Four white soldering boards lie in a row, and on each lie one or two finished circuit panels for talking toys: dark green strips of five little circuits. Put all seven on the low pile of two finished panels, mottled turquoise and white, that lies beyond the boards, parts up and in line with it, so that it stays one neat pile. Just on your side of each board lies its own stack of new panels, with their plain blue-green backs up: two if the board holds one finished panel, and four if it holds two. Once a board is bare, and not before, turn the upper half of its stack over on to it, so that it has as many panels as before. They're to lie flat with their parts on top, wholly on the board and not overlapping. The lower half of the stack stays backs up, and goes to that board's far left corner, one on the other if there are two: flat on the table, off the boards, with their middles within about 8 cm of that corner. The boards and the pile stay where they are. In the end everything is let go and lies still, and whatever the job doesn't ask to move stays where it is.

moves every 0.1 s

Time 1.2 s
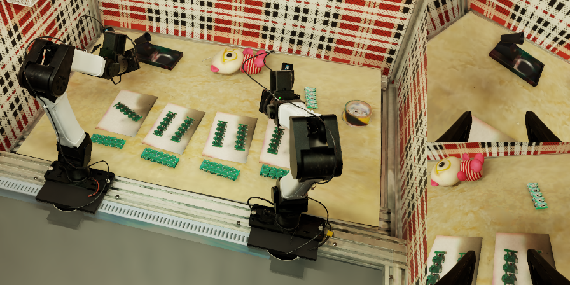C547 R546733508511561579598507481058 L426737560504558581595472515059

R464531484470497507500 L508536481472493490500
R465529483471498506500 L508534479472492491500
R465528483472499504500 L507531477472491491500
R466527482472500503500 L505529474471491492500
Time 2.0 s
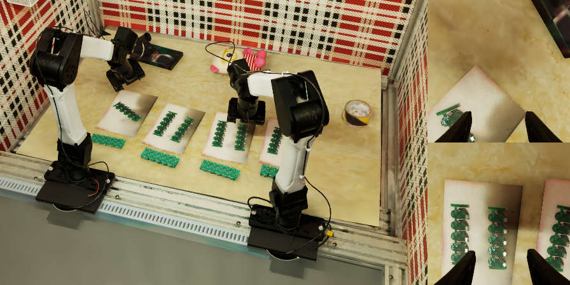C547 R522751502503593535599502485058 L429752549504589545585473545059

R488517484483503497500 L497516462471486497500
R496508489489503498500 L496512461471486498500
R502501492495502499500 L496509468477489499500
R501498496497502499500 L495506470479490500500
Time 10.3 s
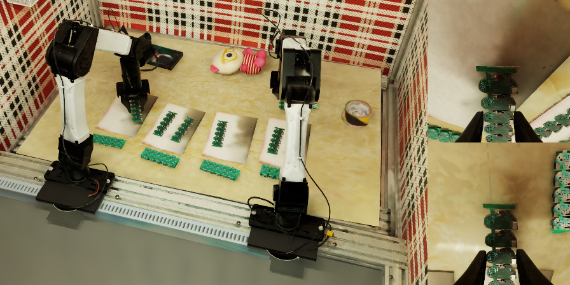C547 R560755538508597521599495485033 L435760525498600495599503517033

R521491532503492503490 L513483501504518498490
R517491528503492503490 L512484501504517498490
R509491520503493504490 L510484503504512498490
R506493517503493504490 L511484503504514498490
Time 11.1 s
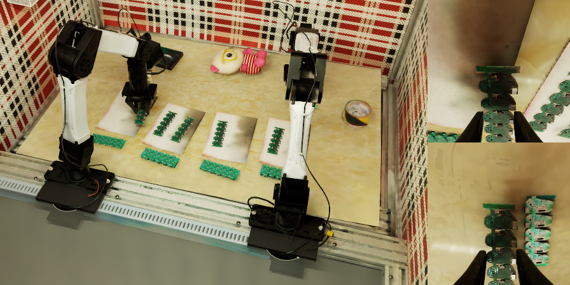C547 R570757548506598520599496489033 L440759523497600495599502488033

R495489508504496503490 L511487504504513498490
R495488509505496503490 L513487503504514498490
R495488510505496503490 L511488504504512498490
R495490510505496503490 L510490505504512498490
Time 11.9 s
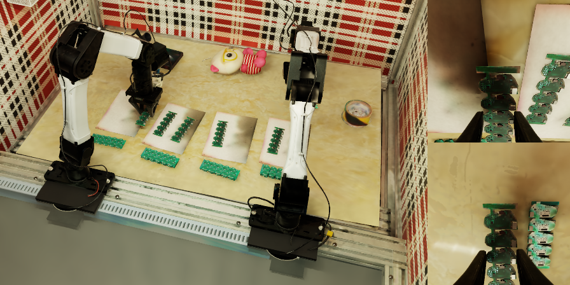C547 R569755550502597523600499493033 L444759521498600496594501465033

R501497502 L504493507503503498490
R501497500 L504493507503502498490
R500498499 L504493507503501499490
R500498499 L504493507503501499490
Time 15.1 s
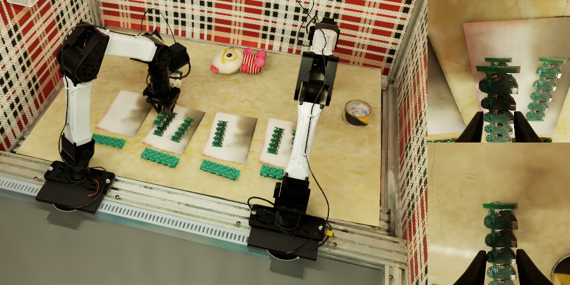C547 R583751549505597526600497491033 L459756517501600502591500459033

R503523500498499502490 L499518496497499503490
R501523501498498502490 L498518497497499502490
R500525501498498502490 L497520497497499503490
R500523502499499502490 L495523495496499503490
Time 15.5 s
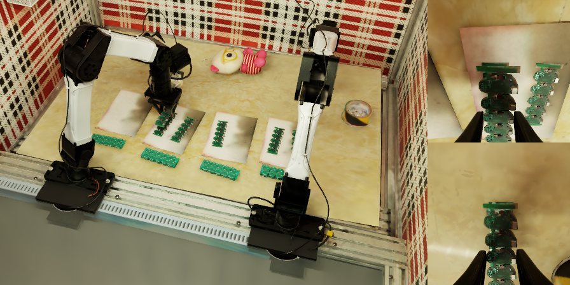C547 R584754549505597525600497492033 L460757518502600503592499460033

R500523502498499502490 L494522494496499504490
R500520502498499502490 L493520493495500504490
R501516503 L493517494496500504490
R501516503 L493516493496500504490
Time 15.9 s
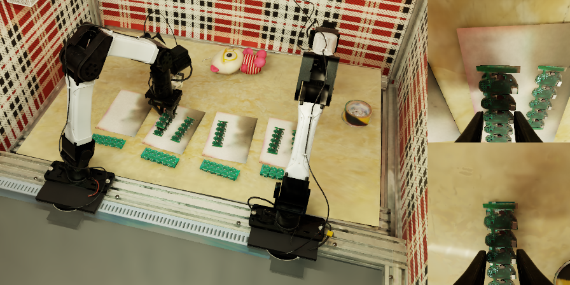C547 R584755549504597525600498492033 L460758518502600503592499460033

R501516503 L493515493496500504490
R501514502 L493515493496500504490
R501508502 L493513493496500504490
R501501502 L496508496497500502490
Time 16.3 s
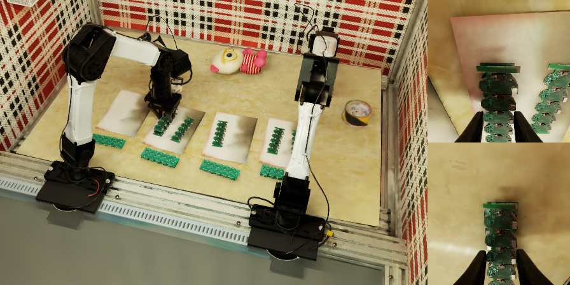C547 R584760549502597522600499493033 L459762517499600500592501460033

R501497503 L498503498
R500497502
hold
hold
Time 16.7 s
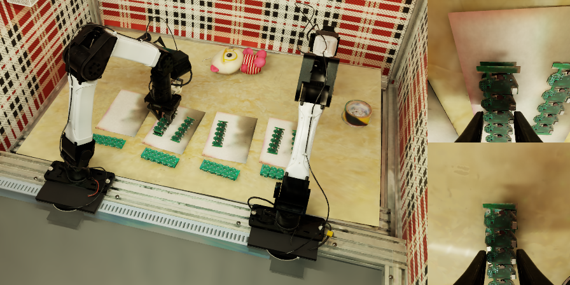C547 R584759550503597524600499493033 L458762516499600499592501460033

hold
R500507499 L500502500
R500513499 L500505500
R500516498 L501507500
R499517496 L501508500
R499512497 L501506500
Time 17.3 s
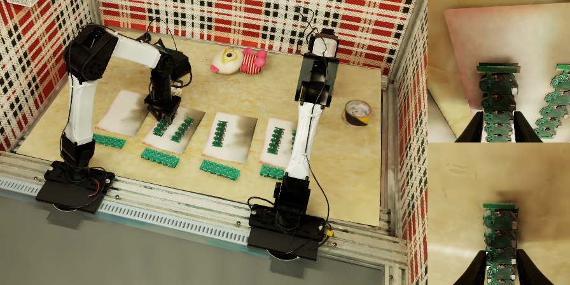C547 R584762550503597524600499493033 L458764516498600499592501460033

R499508498 L501504501
R499506498499501501525 L502502501500500500526
R499507496499501501525 L501501501500501500526
R499507496498501501517 L501501501500500500518
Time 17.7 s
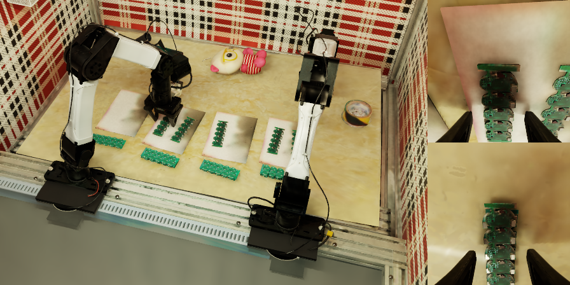C547 R584762550503597525600499493057 L458764516498600499592501460058

R499507495
R499503496 L501500501
R499502496 L501499501
R499491497 L501489501
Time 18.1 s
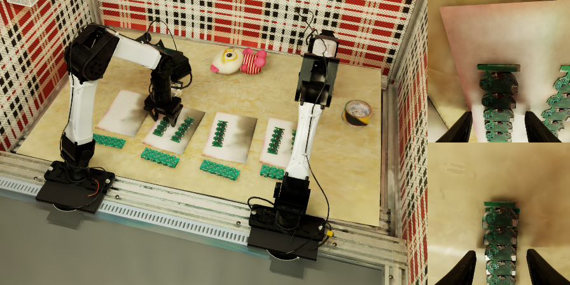C547 R584763550503597525600499493057 L458765516498600499592501460058

R500479497 L501480501
R491471493 L497468504501499500500
R482466489 L492459506501498499500
R469472480 L481459510501497499500
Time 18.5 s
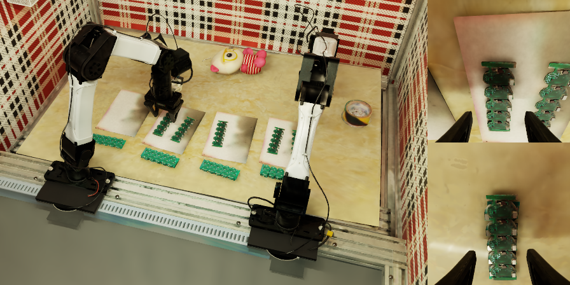C547 R582760547502598521600500492057 L458759518498600499592501460058

R461470477501502499500 L470462515501496499500
R455467481504502498500 L463469518500495500500
R468469493507502497500 L471477512
R472474495507503497500 L473479512500499500500
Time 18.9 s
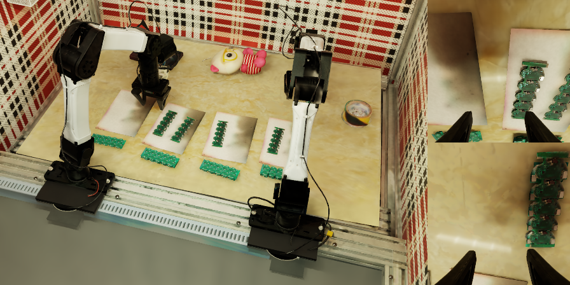C547 R568756539499598519600502493057 L448753524498600498594501467058

R473480492506503497500 L471480514501499499500
R467483485505504497500 L467478519501499499500
R473481490505503497500 L473480517
R470478493507503497500 L475481516502500499500
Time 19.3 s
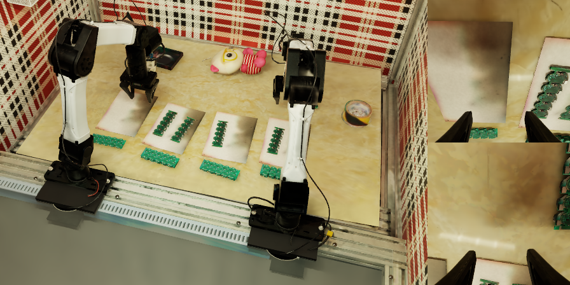C547 R559757533500598518600502491057 L439750530498600498596501471058

R471478492507503497500 L473484515502500499500
R467482485506504497500 L468484517501499499500
R473482490506503497500 L473485515
R472482491506503497500 L480489511501500499500
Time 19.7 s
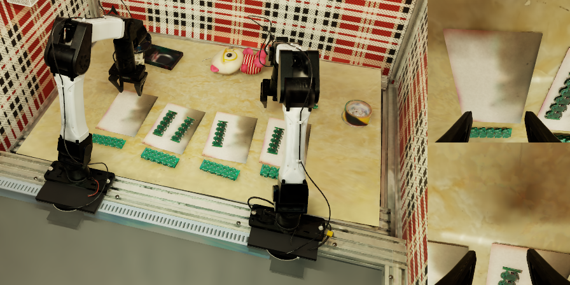C547 R548756527501598519600501490057 L430748535498600499597501474058

R472483490506504497500 L486494507501501499500
R467485485506504497500 L486497507500500500500
R472484489506503498500 L488497507
R472484490506504498500 L492497505
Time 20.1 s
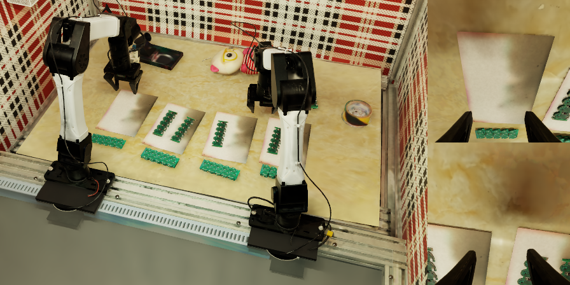C547 R538756521501598519599500490057 L426748537498600498597501474058

R472484489506505498500 L497496503
R468486484505505497500 L499495502
R473486488505504498500 L499495502
R473486489506504498500 L499496501
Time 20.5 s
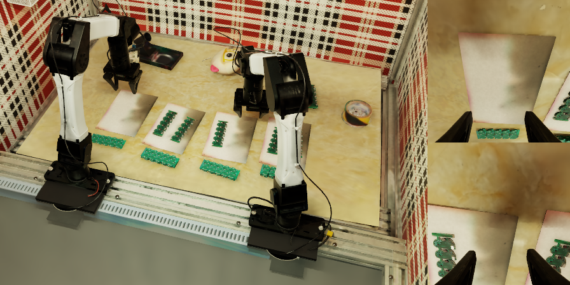C547 R527756516502598519599500489057 L426748537498600499596501473058

R473487487506505498500 L499496501
R469488483506505498500 L499496501
R473487488506504498500 L499497500
R474487489506504498500 L499498499
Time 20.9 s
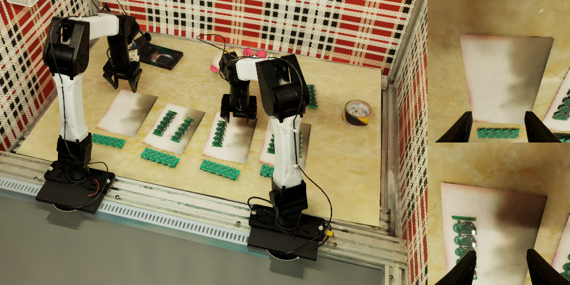C547 R517756510503598519599499488057 L426747538499600499596501473058

R477488491506505498500
R478489489505505498500
R479488490505504499500
R484488492505504499500
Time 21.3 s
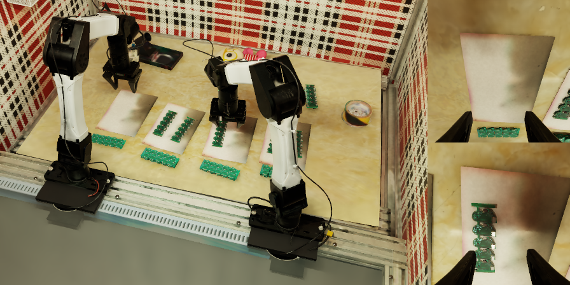C547 R509757506504598520599499486057 L425747537498600498596501473058

R489489494505504498500
R492490495505503498500
R493490496505502498500
R495491497505502498500
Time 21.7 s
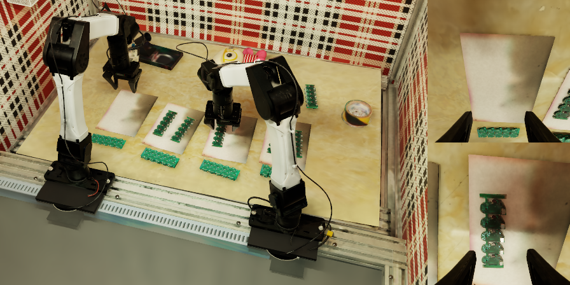C547 R506757504505598520599498484057 L425747537498600498596501473058

R495490498505502498500
R494490499505502498500
R494491499505501498500
R496491500505501498500
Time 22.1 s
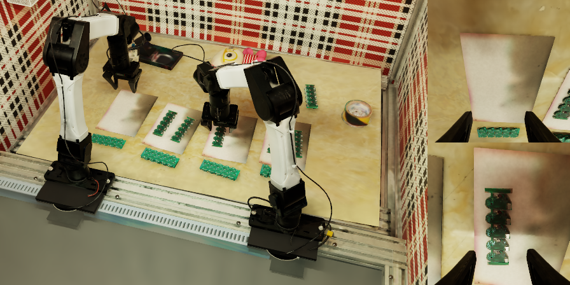C547 R504757502505598520599498483057 L425747537498600498596501473058

R499491501504501498500
R501491502504501498500
R502491502504501498500
R502491502504501498500
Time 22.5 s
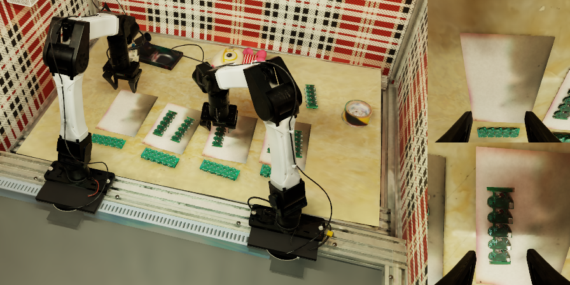C547 R503757502505598520598498483057 L425747537498600498596501473058

R502491502504501498500
R501491502504500499500
R500492501503500499500
R500494501
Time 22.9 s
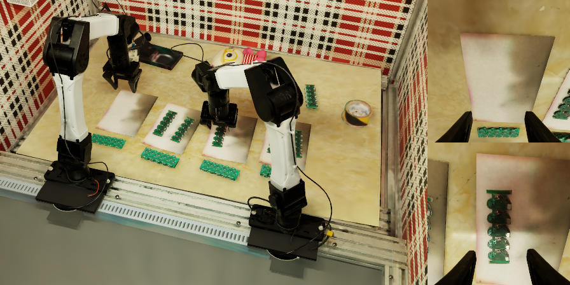C547 R504756503507597523598497482057 L425747537498600498596501473058

R500497501
hold
hold
R500508504500502500500
R499515507500503500500
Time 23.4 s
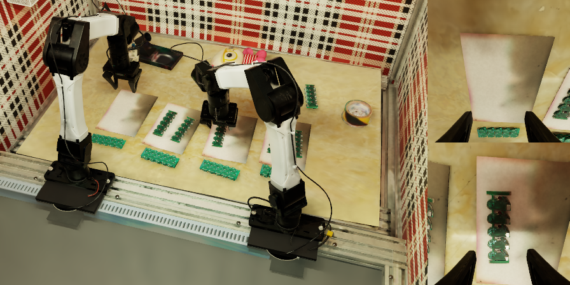C547 R504755503507597524598497482057 L425747537498600499596501473058

R499519509500504500500
R500524508499503500500
R501525506
R501523504
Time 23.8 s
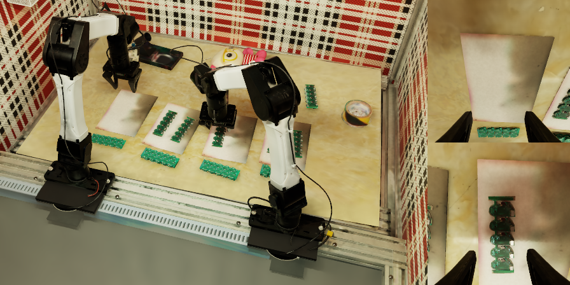C547 R503759505507597525598498480057 L425747538498600499596501473058

R501522502
R501519501
R501520501
R501520501
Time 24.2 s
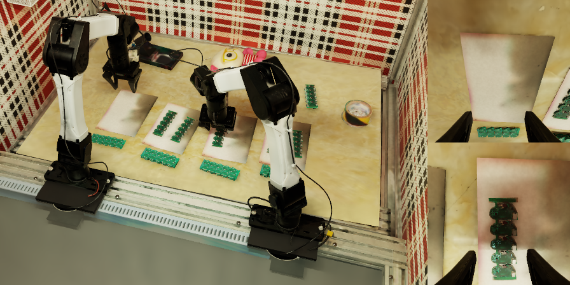C547 R502761505507596526598499480057 L425747537498600499596501473058

R502521500
R503519499
R503516500
R502514500
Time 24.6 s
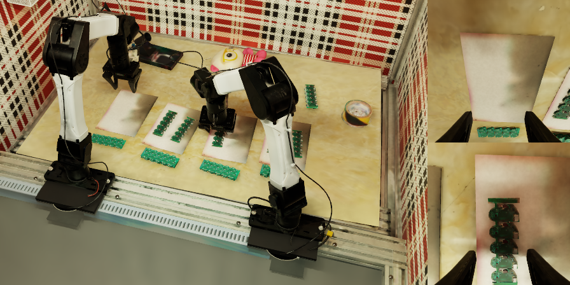C547 R503762505507596526598499480057 L425747537498600499596501473058

R502514500
R502514499
R503514499497501499500
R503511499
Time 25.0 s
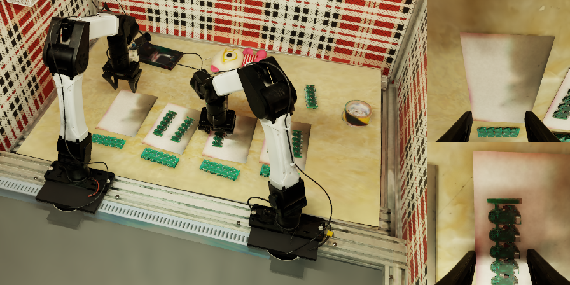C547 R503765505507597525598498480057 L425747537498600499596501473058

R502506499
R502504500
R502504500
R502504500
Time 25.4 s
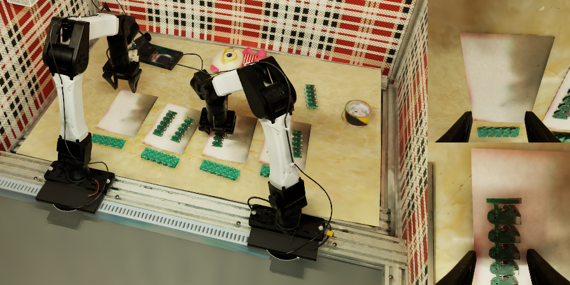C547 R503765505507597524598498480057 L425747537498600499596501473058

R502504500
R501503500
R501503500
R502503500
R501503500
R501503500
R501503500
R501502500500501499490
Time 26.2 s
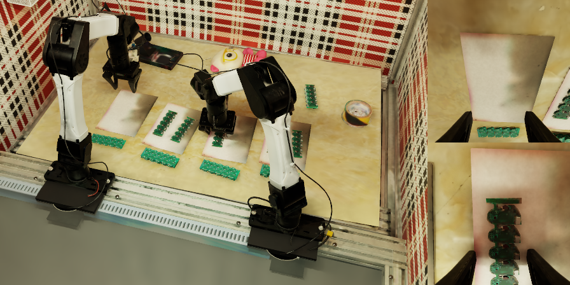C547 R502765505506597524598499479055 L425747537498600499596501473058

R500501500500501499490
R502501499500501498488
R502499499499500498493
R502499498499500498491
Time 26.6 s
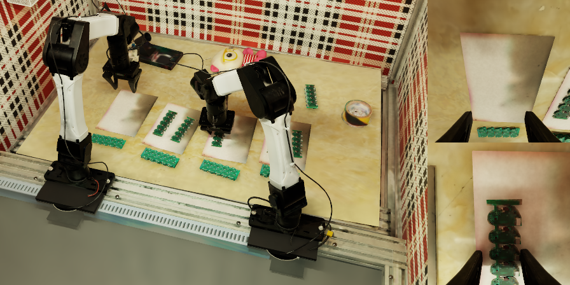C547 R502765506506597524598499479041 L425747537498600499596501473058

R502499498499500498494
R502499497499500498492
R502499497499499498494
R502499497499499498490
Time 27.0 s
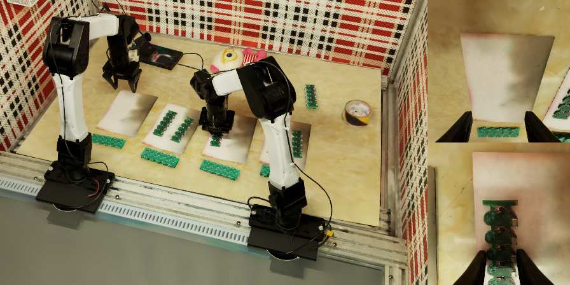C547 R502765506506597525598499478033 L425747537498600499596501473058

R502499497499499498492
R502499497499499498493
R502499497499499499493
R506487500
R510476503
R522471510500498499490
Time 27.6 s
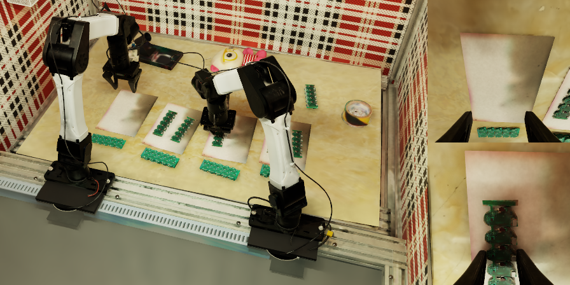C547 R505764505509597521597496478033 L425747537498600499596501473058

R529467518502497501490
R531465523504496502490
R529463526505495504490
R526463528506493505490
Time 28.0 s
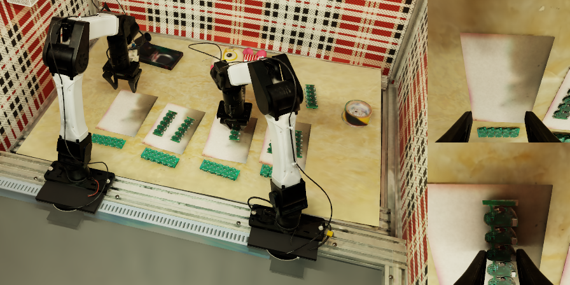C547 R519761510513598517597491477033 L425747537498600499596501473058

R525465528507493506490
R525468527507492506490
R525469528507492506490
R524469529507492506490
